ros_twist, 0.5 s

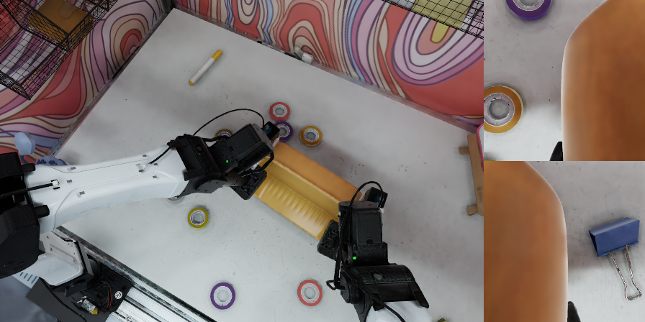R 325 -143 78, 45 5 -89, 3 -100 -4, 3. L 355 86 79, 42 -18 -89, -27 -96 6, 3. Camera 142 -12 742, 32 18 -93, 47 -88 -1

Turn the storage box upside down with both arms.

right_twist: {linear: {x: 0.003, y: 0.003, z: 0.014}, angular: {x: -0.04, y: -0.65, z: -0.02}}
right_gripper: {position: 0.000}
left_twist: {linear: {x: 0.002, y: -0.003, z: 0.015}, angular: {x: -0.10, y: -0.64, z: 0.02}}
left_gripper: {position: 0.000}
